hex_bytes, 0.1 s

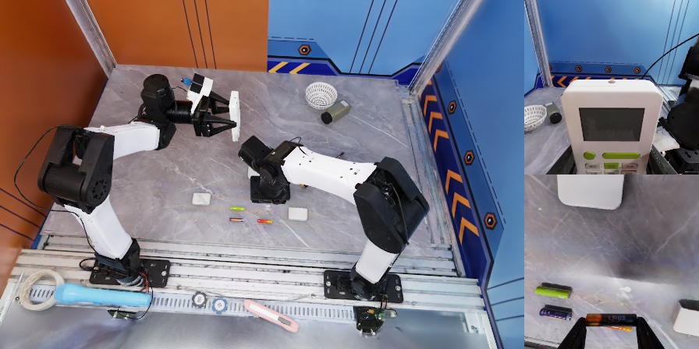R 21 782 374, -12 99 10, 99 11 5, 42. L -67 596 519, 100 0 -7, -7 -3 -100, 54. Camera 842, 1 86 50, 100 -1 0

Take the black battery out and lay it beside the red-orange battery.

7F08098467E57E9822922800800800800800800DC7
